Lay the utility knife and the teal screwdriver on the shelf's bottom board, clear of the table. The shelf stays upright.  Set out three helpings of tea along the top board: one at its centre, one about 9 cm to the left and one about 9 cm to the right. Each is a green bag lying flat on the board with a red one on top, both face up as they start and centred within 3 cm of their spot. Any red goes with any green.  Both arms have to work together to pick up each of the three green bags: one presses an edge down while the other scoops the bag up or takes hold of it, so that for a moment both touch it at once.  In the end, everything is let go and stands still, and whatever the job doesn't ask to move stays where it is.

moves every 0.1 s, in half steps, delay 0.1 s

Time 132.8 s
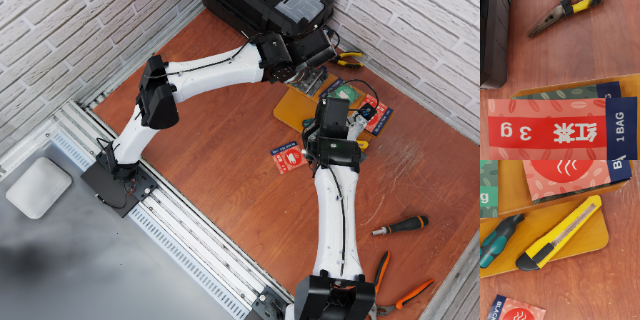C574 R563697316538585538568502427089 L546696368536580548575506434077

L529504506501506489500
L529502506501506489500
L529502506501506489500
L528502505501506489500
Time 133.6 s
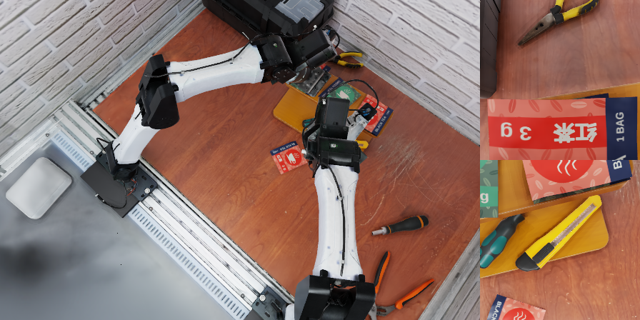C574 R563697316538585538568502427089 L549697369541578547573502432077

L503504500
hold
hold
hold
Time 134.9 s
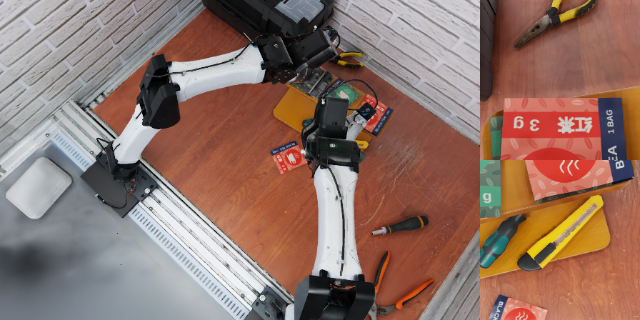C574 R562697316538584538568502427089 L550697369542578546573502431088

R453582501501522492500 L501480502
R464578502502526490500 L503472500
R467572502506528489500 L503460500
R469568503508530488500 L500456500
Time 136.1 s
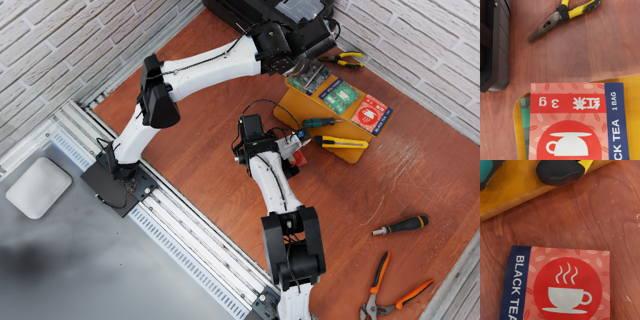C574 R535733319553580528548498413089 L543690368537581545573505432088

R507498499506512492500 L415422499503498485500
R515490495503508492500 L415430494503498485500
R515490495501506492500 L418440491502500487500
R515492495501506492500 L421448491501500489500
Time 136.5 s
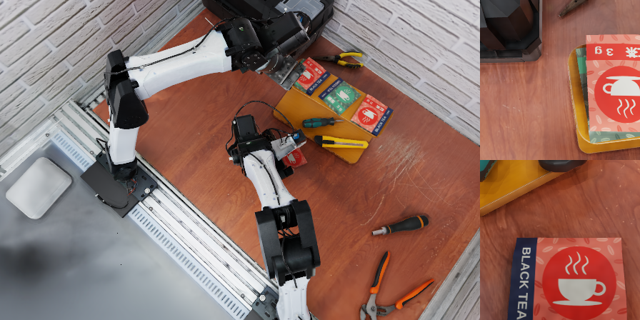C574 R534735320554579528545501410089 L527685367535582546575506434088

R515492495501504492500 L420454490499500490500
R513494494499504493500 L418454491498500491500
R509498492498502494500 L423456490499500490500
R508500493 L431460488498502491500
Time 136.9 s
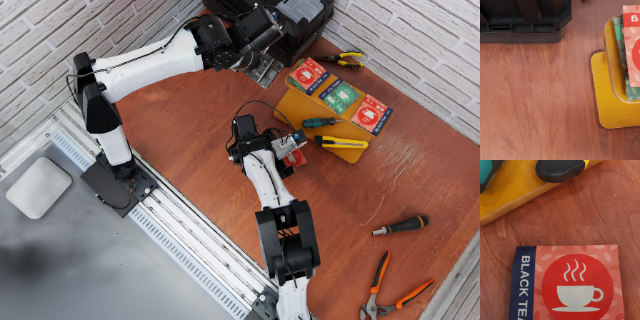C574 R535734320556578528543501410089 L515683367534582546576505435088

R505500496 L440466486498502494500
L463472487498502494500
L465478487
L467484486
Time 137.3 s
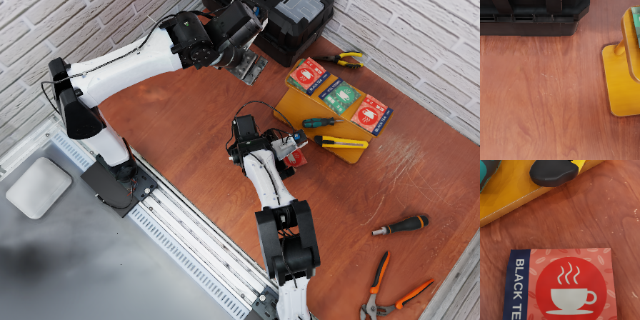C574 R535734319558577527543500410089 L506679366535581547576504435088

L464482489
L467476489
L472474489
L474478488
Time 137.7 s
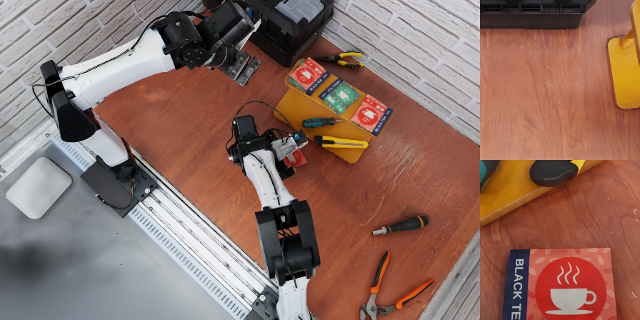C574 R535734319558577527543500410089 L502679366535582546576504435088

L474480488
L471482488
L478480490
L484480490
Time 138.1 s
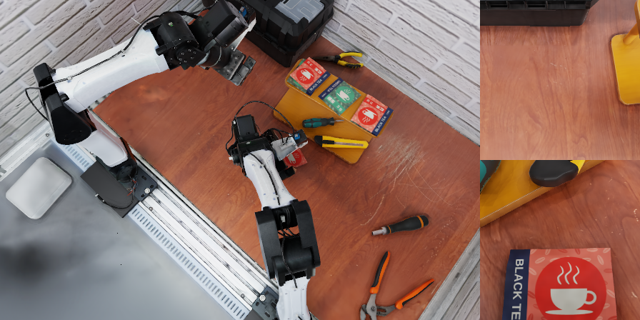C574 R535734319558577527543500410089 L499678366535582546576504435088

L489482491
L491484489
L491484489
L492484491
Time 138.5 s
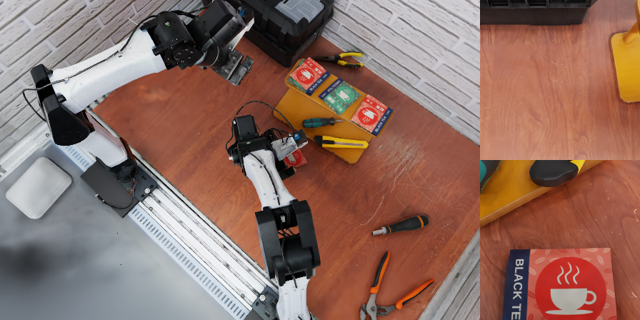C574 R535734319558577527543500410089 L499678365535582546576504435088

L495490494
hold
hold
hold
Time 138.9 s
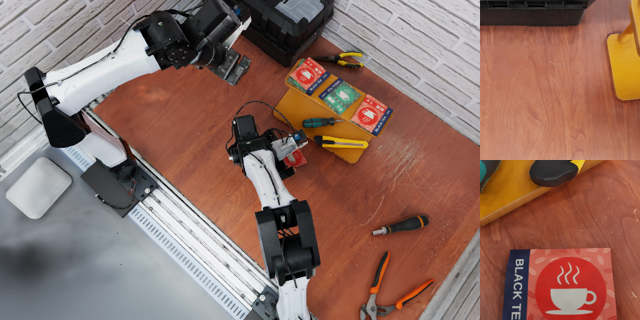C574 R535734319558577527543500410089 L497676364537581545576502434088

hold
R508508506498502501500
R518514511
R517522514498504501500
R515526514
R506518513
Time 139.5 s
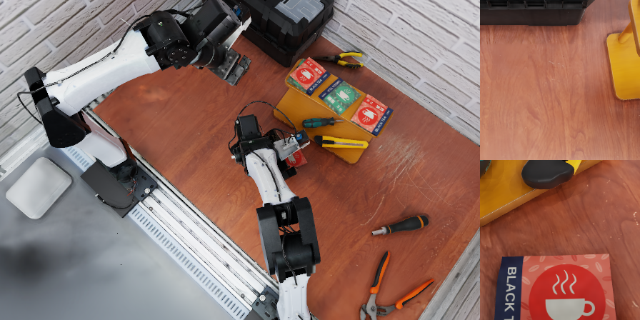C574 R538737319559577525541498409089 L497676364537581545575502434088

R499514511
R496514511
R495518507
R495520504
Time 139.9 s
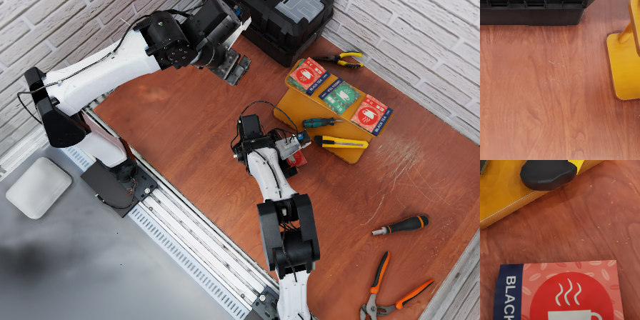C574 R538738321559577525540499408089 L497676364537581545575502434088

R497522503
R497524500
R497522497
R499518496
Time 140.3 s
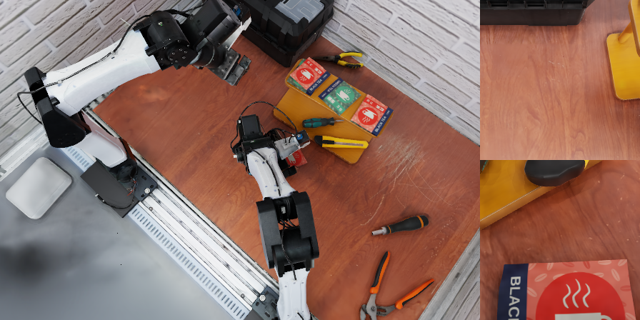C574 R538740322559577526540500408089 L497676364537581545575502434088

R499516493
R498514494
R498514494
R499514493
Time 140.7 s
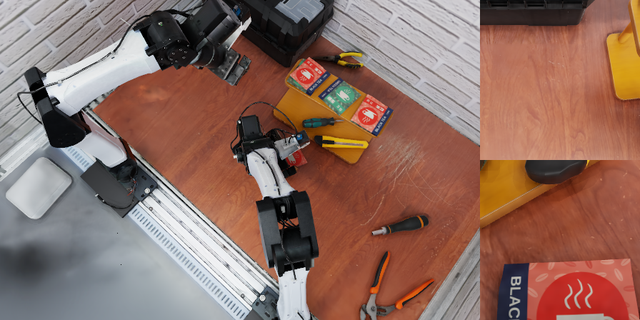C574 R538741322559577526540501408089 L497676364537581545575502434088

R499512493
R499508496
R499508493
R499508493
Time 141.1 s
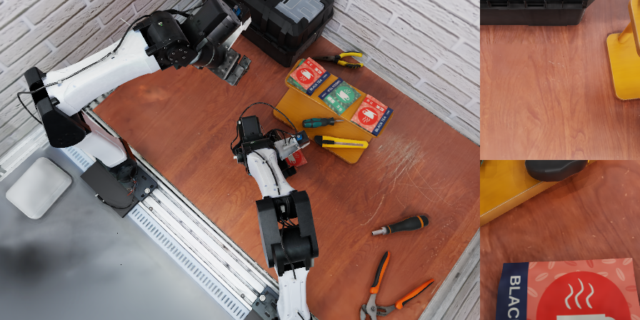C574 R538741322558577527541501409089 L497676364537581545575502434088

R499508493
R499508493
R499508493
R499506493
R499506493
R499506493
R499506493
R499506493496500501495
R499506493496500501495
R499506493496500501492
R499506493496500501492
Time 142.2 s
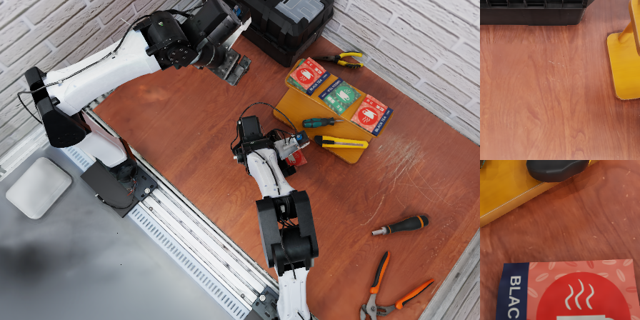C574 R538741322559576527541501409085 L497676364537581545575502434088

R499506493496500501492
R499506493496500501492
R499506493497500503495
R499506493496500501492
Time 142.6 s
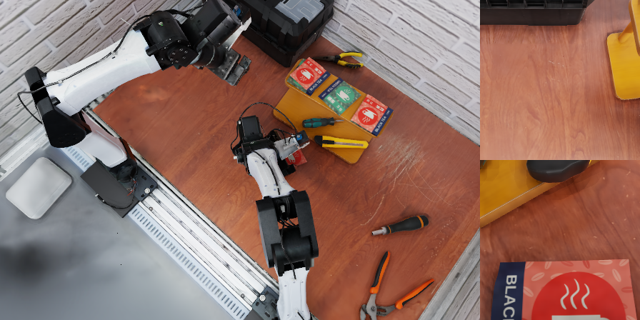C574 R538741322559576527541501409078 L497676364537581545575502434088

R499506493497500500495
R499504493497500500495
R500496494497500500506
R502490496
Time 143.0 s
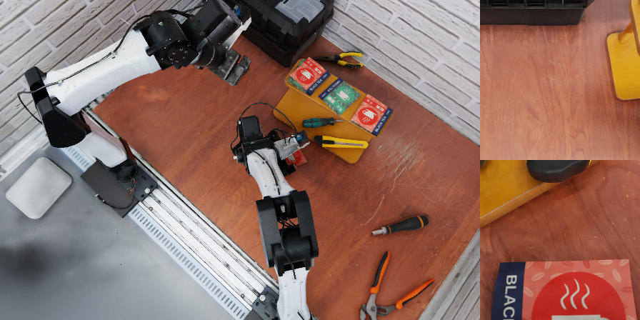C574 R538741322559576527541501409077 L497676364537581545576502434088

R502464496
R500438497
R500420500
R500406506
R500410516511500501500
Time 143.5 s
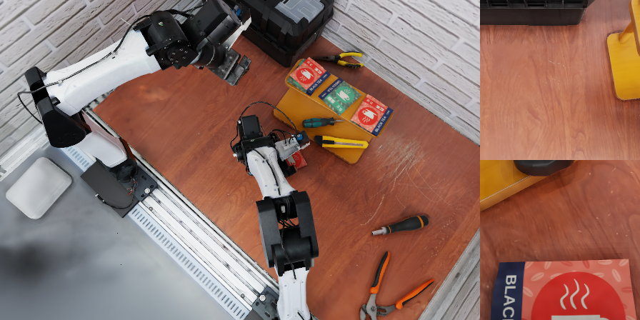C574 R538740319558579521541494409077 L497676364537581545576502434088

R501414528518500500500
R501418538526502499500
R502418546530502498500
R502420548531502497500
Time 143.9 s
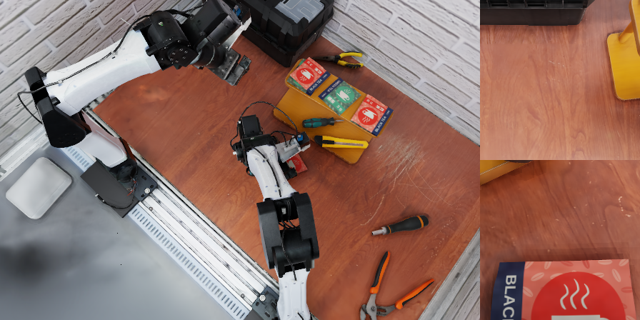C574 R538739315557581515542488410077 L497676364537581545576502434088

R501420550531502497500
R502426546529502496500
R504444536523502496500
R507472518515502495500
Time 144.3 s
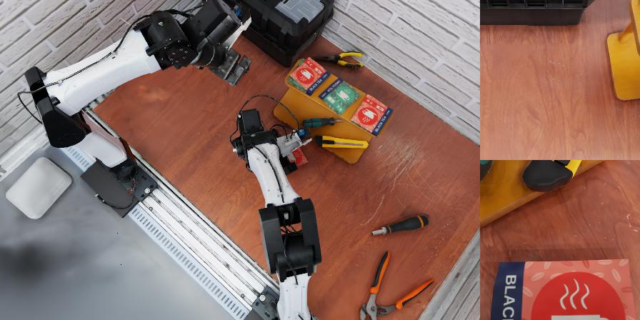C574 R537731320556580523542497409077 L497676364537581545576502435088

R505498506505502496500
R503508500
R503510497
R500510497
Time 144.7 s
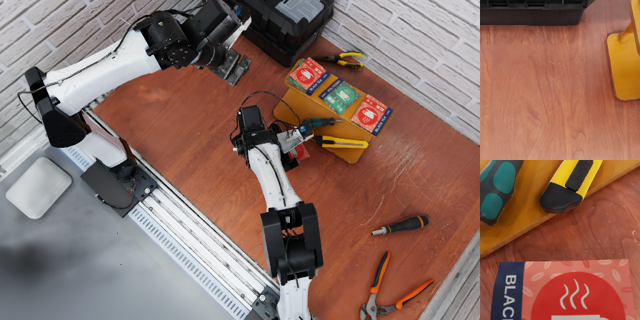C574 R538728322558577526541500409077 L497676364537581545576502435088

R500512497
R500512497
R500510497
R500510497
R500510497
R500510497
R509480508499492498500
R518450518502484496500
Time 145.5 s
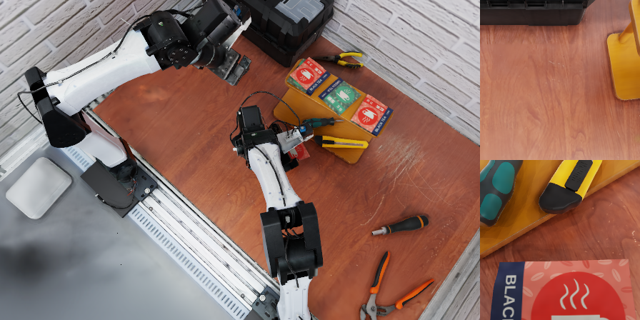C574 R538728322558577526541500409077 L497676364537581545576502435088

R532406534505474493500
R539366545509466492500
R541330557515460493500
R525356550516468497500
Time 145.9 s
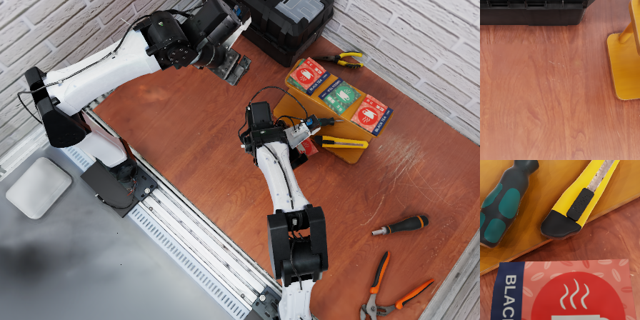C574 R543725323558577527548495412077 L497676364537581545576502435088

R520362548513464497500
R526386552509462495500
R538390562508456493500
R549404572512456495500
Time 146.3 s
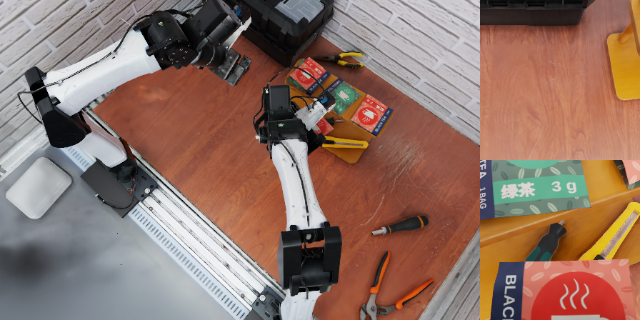C574 R550705332556573540561497420077 L497676364537581545576502435088

R555420576513458497500
R545440577513460497500
R536460582513460497500
R531480582510462497500
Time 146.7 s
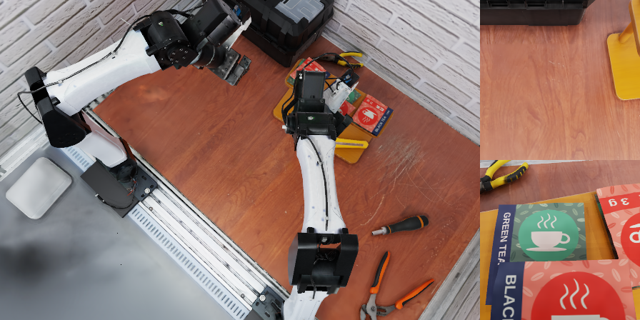C574 R562696340552570549570498429077 L497676364537581545576502435088

R526494576509466498500
R514490565510470499500
R507488554513476500500
R502486546514480498500
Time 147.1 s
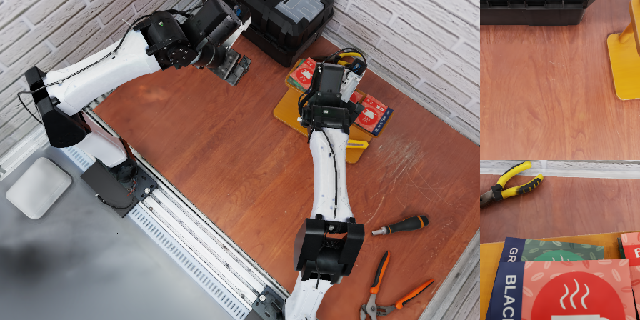C574 R568699348547570554578496437077 L497676364537581545576502435088

R498488544514482498500
R499494538513484500500
R496500532511486501500
R495504525510488502500
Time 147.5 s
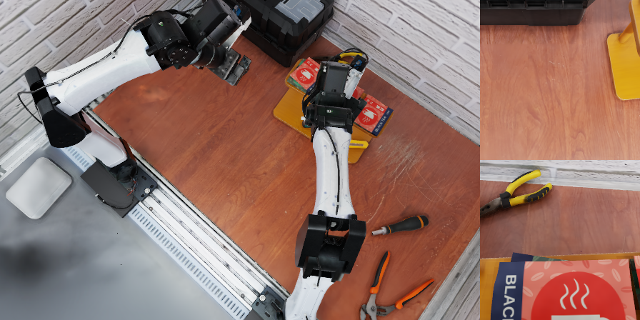C574 R570700351545568557581497441077 L497676364537581545576502435088

R491508521508490503500
R490512519507490502500
R492510518507492502500
R492506518507492502500
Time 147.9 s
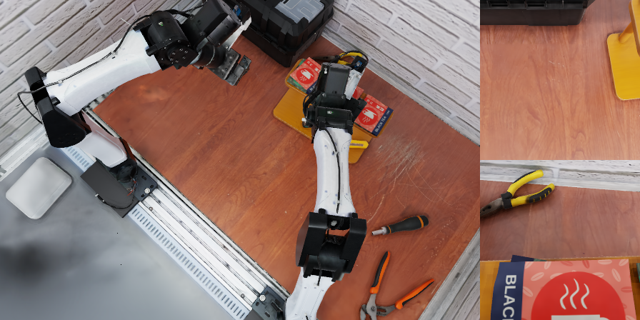C574 R570701352544568558581497442077 L497676364537581545576502435088

R492500518507492502500
R492496518507492502500
R490494516507492502500
R490494516507492502500
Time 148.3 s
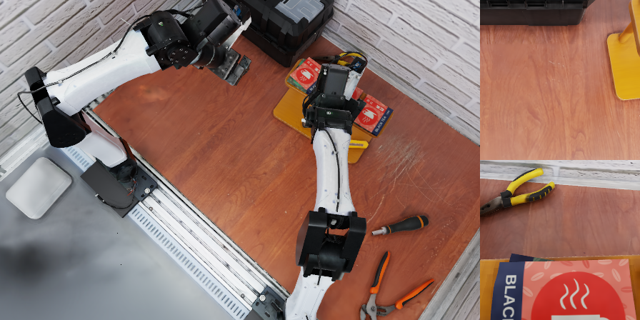C574 R570702352544568558581497442077 L497676364537581545576502435088

R490496516507492502500
R492496512507492502500
R494498508504494502500
R497498505
